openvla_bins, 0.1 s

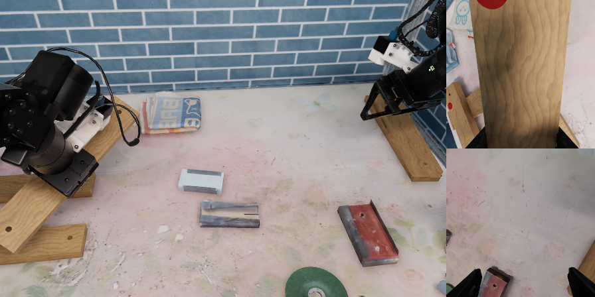R 300 -70 710, -43 46 78, 83 -14 54, 87. L -255 33 609, -18 27 95, 82 58 -1, 58. Camera 561, 3 -75 -66

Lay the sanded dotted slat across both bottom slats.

137 124 133 128 138 131 239 122 129 129 123 123 115 49
